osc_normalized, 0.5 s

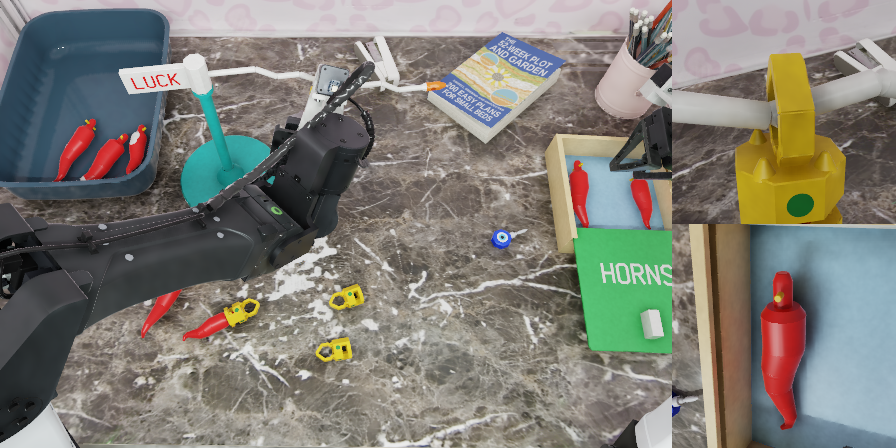R 406 -398 102, 12 40 -91, -1 -92 -40, 38. L 433 36 160, 93 2 -36, -7 -97 -22, 31. Camera -2 3 716, 46 1 -89, 1 -100 0

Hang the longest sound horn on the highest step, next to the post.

[0.000, 0.000, 0.000, 0.000, 0.000, 0.000, 0.14, -0.031, 0.186, 0.105, -0.001, 0.000, 0.005, 1.00]
